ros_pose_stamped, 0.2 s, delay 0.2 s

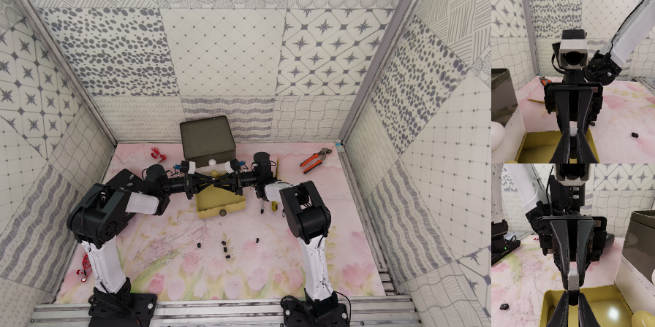R 385 39 156, -19 98 -4, 98 19 -2, 11. L 381 58 180, 20 -98 2, -98 -20 1, 9. Camera -91 -79 908, 61 2 -79, 4 -100 1
right_pose: {position: {x: 0.3847, y: 0.0387, z: 0.1562}, orientation: {x: -0.465, y: -0.551, z: -0.436, w: 0.539}}
right_gripper: {position: 0.0108}
left_pose: {position: {x: 0.3812, y: 0.0584, z: 0.1805}, orientation: {x: 0.545, y: -0.437, z: 0.551, w: 0.456}}
left_gripper: {position: 0.0088}

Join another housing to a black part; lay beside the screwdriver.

right_pose: {position: {x: 0.3848, y: 0.0387, z: 0.1579}, orientation: {x: -0.463, y: -0.552, z: -0.438, w: 0.538}}
right_gripper: {position: 0.0000}
left_pose: {position: {x: 0.3811, y: 0.0581, z: 0.1796}, orientation: {x: 0.547, y: -0.437, z: 0.549, w: 0.457}}
left_gripper: {position: 0.0324}
